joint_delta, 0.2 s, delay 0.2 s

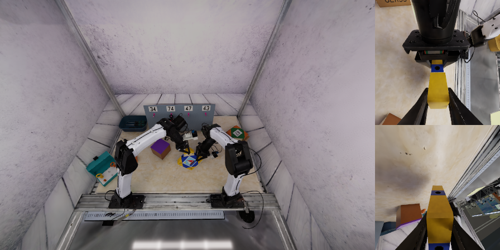R joints 18 103 77 -78 -36 102, 233 -130 132, -35 50 -79, -93 -12 34, 30. L joints -44 116 111 -70 36 29, 252 -70 203, -25 -57 -79, -92 -10 37, 30. Camera -142 -67 893, 66 0 -75, 0 -100 0

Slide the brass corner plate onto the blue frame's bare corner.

R500500500500500500470 L499500490504495496493
